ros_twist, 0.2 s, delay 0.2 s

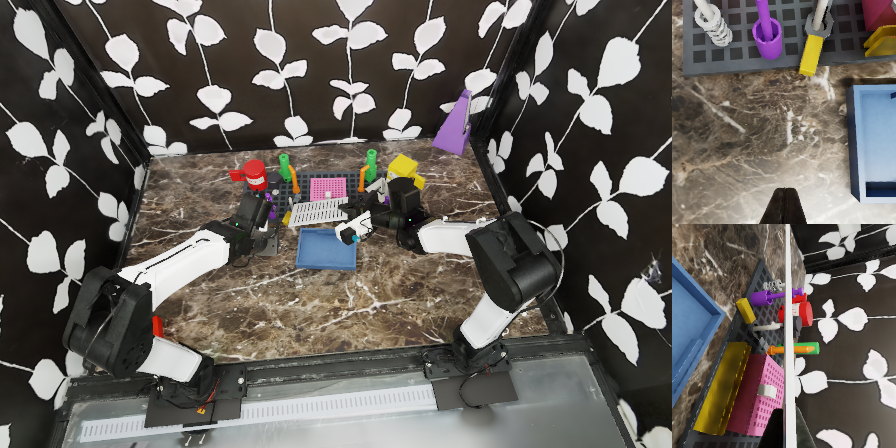R 367 -54 146, 52 79 -34, 39 13 91, 3. L 318 154 95, 50 -10 -86, -16 -99 2, 0. Camera -160 3 880, 55 -4 -84, -9 -100 -1

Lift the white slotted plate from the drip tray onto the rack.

right_twist: {linear: {x: 0.052, y: -0.009, z: 0.016}, angular: {x: 0.14, y: 0.69, z: -0.09}}
right_gripper: {position: 0.000}
left_twist: {linear: {x: 0.000, y: 0.000, z: 0.000}, angular: {x: 0.00, y: 0.00, z: 0.00}}
left_gripper: {position: 0.000}
